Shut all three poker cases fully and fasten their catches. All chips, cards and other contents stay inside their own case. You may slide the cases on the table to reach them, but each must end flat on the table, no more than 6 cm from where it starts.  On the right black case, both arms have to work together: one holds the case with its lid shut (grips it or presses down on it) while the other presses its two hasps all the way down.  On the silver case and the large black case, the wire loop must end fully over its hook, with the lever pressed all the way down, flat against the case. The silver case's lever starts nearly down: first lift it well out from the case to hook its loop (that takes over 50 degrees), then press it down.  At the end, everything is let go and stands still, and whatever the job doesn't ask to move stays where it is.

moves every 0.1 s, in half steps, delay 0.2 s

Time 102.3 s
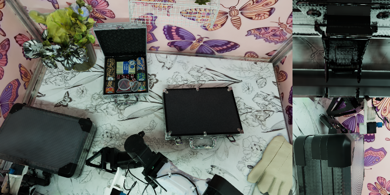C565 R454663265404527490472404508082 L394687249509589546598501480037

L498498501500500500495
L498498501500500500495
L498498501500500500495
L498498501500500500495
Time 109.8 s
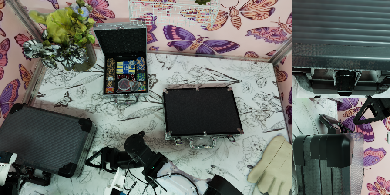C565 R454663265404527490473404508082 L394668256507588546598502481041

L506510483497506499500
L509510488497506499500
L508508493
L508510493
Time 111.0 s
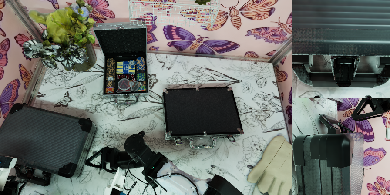C565 R454663265404527490473404508082 L394669253508588546598502479042

hold
L500500500500500500481
L500500500500500500481
L500500500500500500490
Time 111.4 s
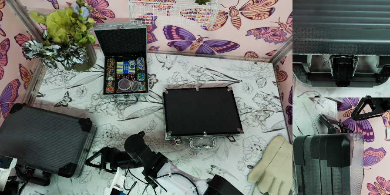C565 R454663265404527490473404508082 L394669253508588546598502479038

hold
hold
hold
L500500500500500500483
L500500500500500500483
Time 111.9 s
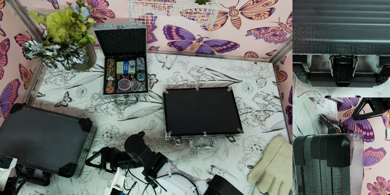C565 R454663265404527490473404508082 L394669253508588546598502479024

L500500500500500500493
hold
hold
hold
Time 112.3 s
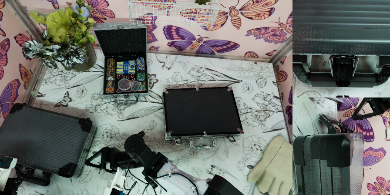C565 R454663265404527490473404508082 L394669253508588546598502479003

L501514502
L500526506
L499536509
L491536512
L488534513502500506500
L486532514502498506500
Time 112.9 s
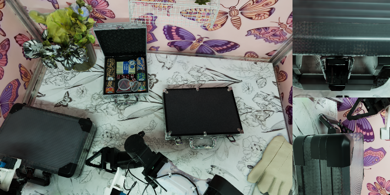C565 R454663265404527490473404508082 L396674253510589545598500479003

L485528516503498508500
L485526518503498508500
L487522522503498508500
L487518522502498506500
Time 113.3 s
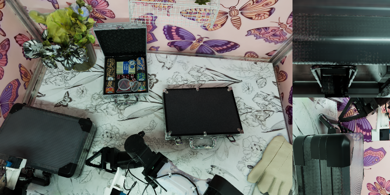C565 R454663265404527490473404508082 L396680254511589545598499479003

L485510518502498506500
L485506518502498506500
L489506521500498506500
L490506521500498506500
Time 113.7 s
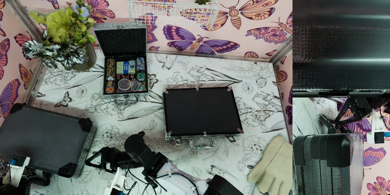C565 R454663265404527490473404508082 L397682256511588545598499478003

L491508522502496506500
L494508525504496505500
L493506526504498505500
L493504522506498504500
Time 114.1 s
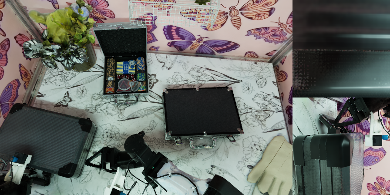C565 R454663265404527490473404508082 L397683257511589544598499478003

L492500518505498502500
L491498516505498502500
L492496514505498502500
L492496514506500504500
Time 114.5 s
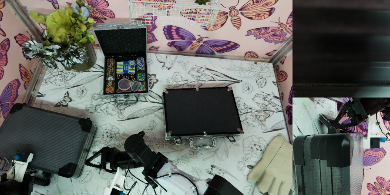C565 R454663265404527490473404508082 L397685258510590543598499479003

L492496514506500504500
L493496511
L496496508
L499498504
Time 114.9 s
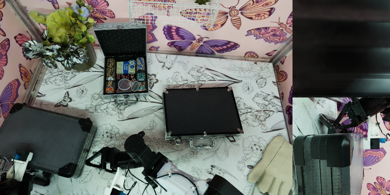C565 R454663265404527490473404508082 L396685259509589544598500479003

hold
hold
L497488486
L493478470
L491466458500502500505
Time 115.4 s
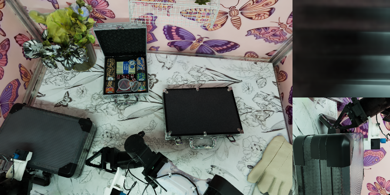C565 R454663265404527490473404508082 L396684260509589545598501479003

L492458450500504500505
L495448453500508500521
L502444454499510498519
L510444462499512496529
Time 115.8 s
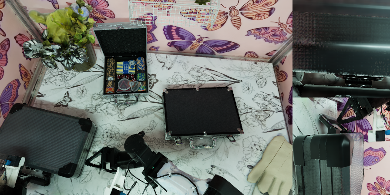C565 R454663265404527490473404508082 L393680254505588547599503484010

L514446469499512496520
L518462479498510494511
L519476487498508494500
L516486492498506494500
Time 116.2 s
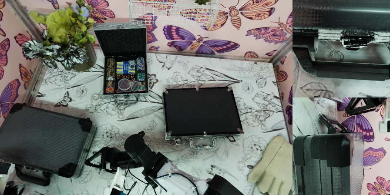C565 R454663265404527490473404508082 L391673249505588546598504482043

L511488494
L506488493
L504488494
L502490495
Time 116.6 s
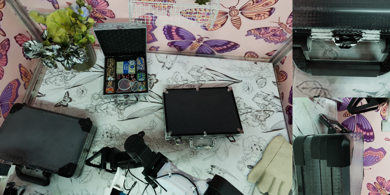C565 R454663265404527490473404508082 L393672249508588546598502479043

L503496497
hold
hold
hold
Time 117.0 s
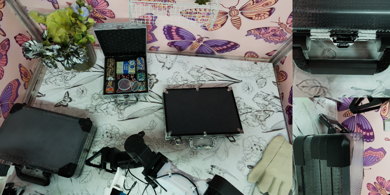C565 R454663265404527490473404508082 L393671248509588546598502479043

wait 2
R523492517486506503500 L497460520501502504500
R546482532470512505500 L497418544505504507500
R567474544457516505500 L503392571509508512500
R573466542451518507500 L514392584510506511500
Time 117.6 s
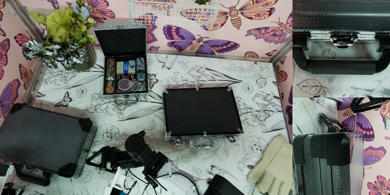C565 R455663266404526491473404511082 L393668249508588546597503477043

R570464534448516508500 L531422602514506508500
R569468530446514509500 L533442614517506511500
R569474532443514508500 L529466626520504520500
R571478538443514508500 L516470637526502529500
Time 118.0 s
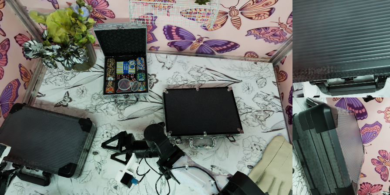C565 R467657276402522498479408534082 L397651264508586551592513464043

R572484540443514506495 L511470647532500535500
R573488543443512508495 L511472653536500536500
R577496546441512507492 L522472652539502537506
R576502551439512507495 L531470648542506538506
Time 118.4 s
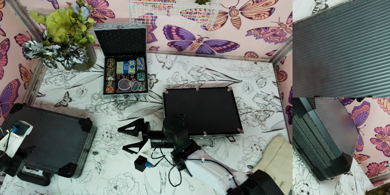C565 R479653286402518505488419558080 L407647282506582557583527452043

R575508560439512507490 L546466638542508540509
R574514569441512507493 L554456631547510540506
R575528577439512507488 L566454623548510538511
R578542578434512507491 L574448620550512537508
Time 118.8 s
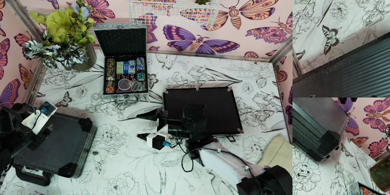C565 R493651298402515511499435576069 L417647300501576565570546445053

R578548578432512506487 L586440613552514536514
R576546579434512507492 L593432609554516536510
R576544579434512507488 L600426604555516533515
R577548576433512508491 L603424601554516531510
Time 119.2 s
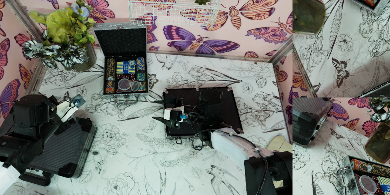C565 R507653314403515518510456589053 L432647314499567574552564443068

R577552576431512508487 L604426605552518532514
R576554574431512508492 L601428608552518532509
R547550542445508507500 L590432623551520530510
R521544510460502506500 L582436632551520528506
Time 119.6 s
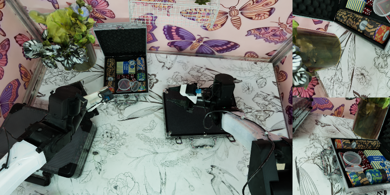C565 R521655330404516525521480596037 L450644326501555584530580448086

R499538485472496504500 L559440644548520525500
R488532485480494503500 L545444652544520522500
R489528487484494504500 L532448652541520519500
R490524489489494504500 L518454655538520518500
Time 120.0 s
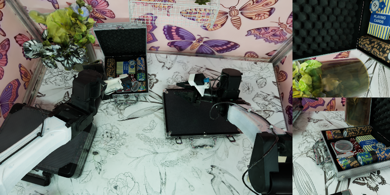C565 R527658335406519527526494596036 L462642346505543590509590457094

R491522493491494503500 L513460606532514512500
R492514495494496502500 L514464557525510506500
R495504498 L517466517519506499500
R497496499 L516464513518504496500
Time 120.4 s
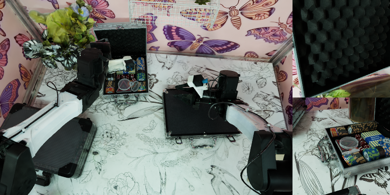C565 R526661334405519524525500597036 L462641366508534594496594466094

R500496500 L513466512517502494500
R501496502 L513466512517500494500
L510470511516500492500
L508476510512498493500
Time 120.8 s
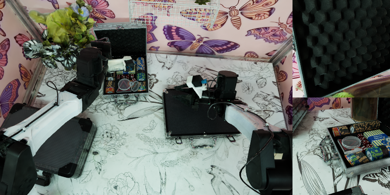C565 R526662334404519523524501597036 L463640367510532594494595468094

L507486506509498495500
L503496503
hold
L500504500
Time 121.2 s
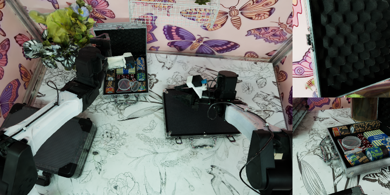C565 R526662334404519523524501597036 L464636369511526596497597474094

L499508498
L499508498
L499506498
L497506499
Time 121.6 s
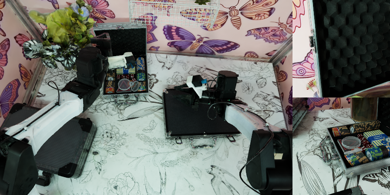C565 R526662334404519523524501597036 L464636369511525596497597475094

L497506499
L497506499
L499506498
L499506498
L499506498
L499506498
L499506498
L499504498
L499504498
L497506522
L496506546
L494500566
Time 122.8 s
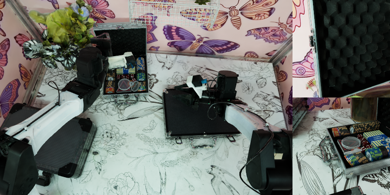C565 R526662334404519523524501597036 L464636369510525596498597475094

L492492571
L484484574501500502500
L484484574
L488492571
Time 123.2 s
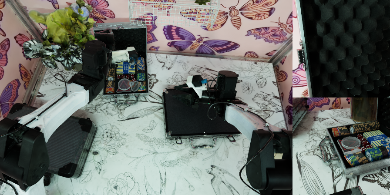C565 R526662334404519523524501597036 L466638378510526596498597474094

L489500568495504504500
L489516545493504505500
L489524521491504503500
L490532502491504503500
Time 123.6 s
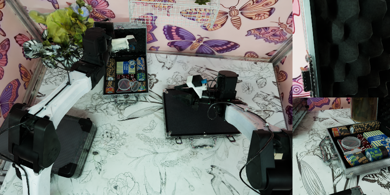C565 R526662334404519523524501597036 L465637390509524597499597476094

L493530498492504503500
L491526499494504502500
L491522499494504502500
L492514484
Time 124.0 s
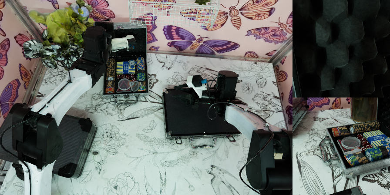C565 R526662334404519523524501597036 L464640391509528596498596472094

L494510466496502501500
L494508449494502502500
L493508439489500504500
L490510433489498504500
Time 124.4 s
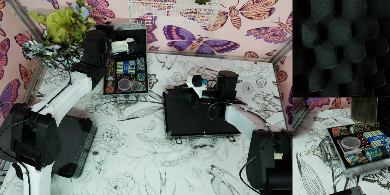C565 R526662334404519523524501597036 L465642388511527596498596473094

L491512429489498504500
L495506421491498503500
L498502420491498503500
L504494418492498503495
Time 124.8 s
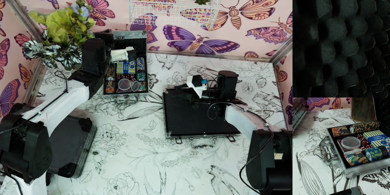C565 R526662334404519523524501597036 L465643378511530595497595470094

L508482418496498501495
L509490424500498500489
L503498433503498497492
L496508444507496495487
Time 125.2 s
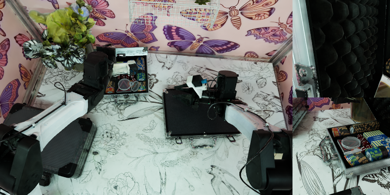C565 R526662334404519523524501597036 L467648365511537592494593463088

L495508453512496493491
L498494465518496491494
L501484474522498490500
L502476482522498490500
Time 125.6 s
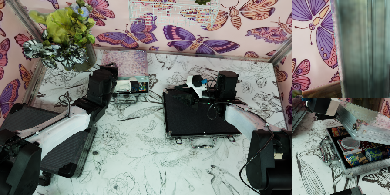C565 R526662334404519523524501597036 L467661354509544589491590457074

L503480486522498490500
L502482489520498491500
L503488490518498491500
L502492489516498492500
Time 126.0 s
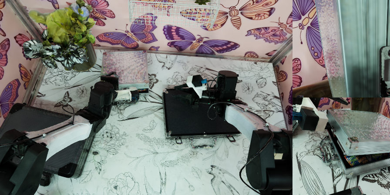C565 R526662334404519523524501597036 L466667348509542590492591459073

L502496487514498493500
L502490476511498494500
L499480468511498494500
L497468463511498494500
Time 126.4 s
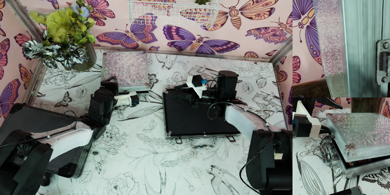C565 R526662334404519523524501597036 L466670345510539592493592462073

L496450461512498493500
L498444460510492486500
L501450461506486481500
L502464471500476472500
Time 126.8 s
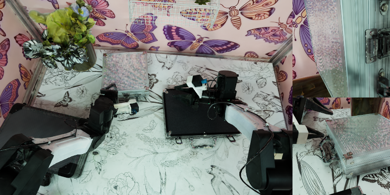C565 R526662334404519523524501597036 L466672338509539591493592461073

L500480477494468466500
L496492484488462462500
L497492491486460461500
L501484496487458458495
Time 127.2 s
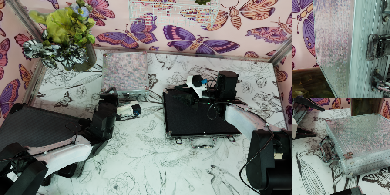C565 R526662334404519523524501597036 L468670333505540591508591460073

L501486496487458458495
L501494491485458459494
L498500490483458459500
L500504489483458459495
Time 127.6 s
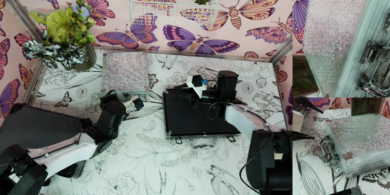C565 R526662334404519523524501597036 L469670331497547588532584457068

L500510489481458460500
L500516487480458463495
L499520485478458463500
L498520484478458463495
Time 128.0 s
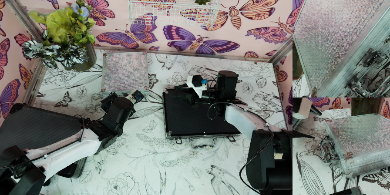C565 R526662334404519523524501597036 L471670331491555583557571459063

L500518483478458463500
L502518482478460463495
L506520481478462463500
L507520478477462461495
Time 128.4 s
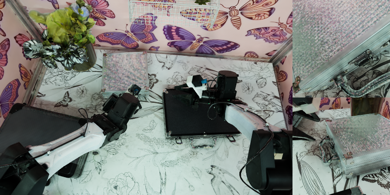C565 R526662334404519523524501597036 L472673329486564576577555467057

L507520478477462461500
L510518479477462461494
L508518480477464461500
L503514484481474473500
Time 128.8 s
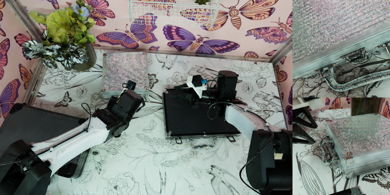C565 R526662334404519523524501597036 L474675328486573567591536479051

L503514484481474473500
L505512485481472471500
L503506490485476478500
L501508491482474475494
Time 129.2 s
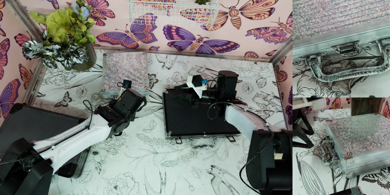C565 R526662334404519523524501597036 L476678325490579560598520490048

L498510490481470471494
L497508492484476478500
L494504496489484487500
L492500496492492495500
